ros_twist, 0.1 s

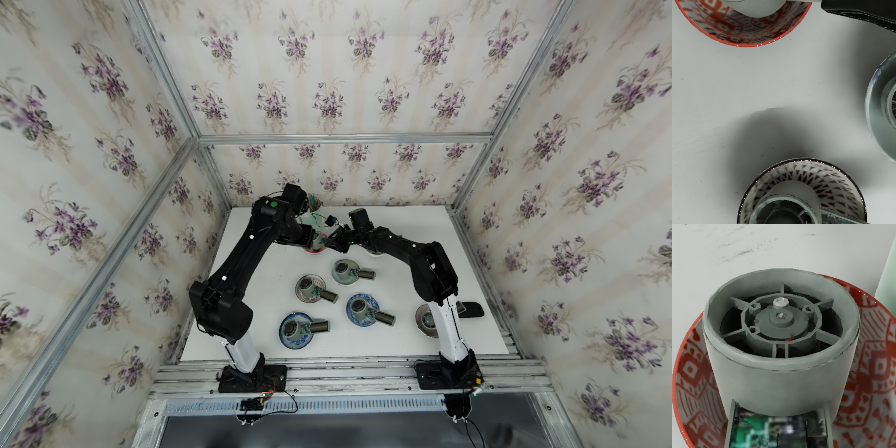R 462 69 101, 29 76 -58, 93 -37 -3, 36. L 351 159 247, 29 -16 -94, -25 -96 9, 59. Camera -122 58 896, 65 -2 -76, -2 -100 1

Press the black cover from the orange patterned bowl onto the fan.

right_twist: {linear: {x: -0.102, y: -0.054, z: 0.083}, angular: {x: 0.00, y: -0.18, z: -0.12}}
right_gripper: {position: 0.000}
left_twist: {linear: {x: 0.000, y: 0.000, z: 0.000}, angular: {x: 0.00, y: 0.00, z: 0.00}}
left_gripper: {position: 0.060}
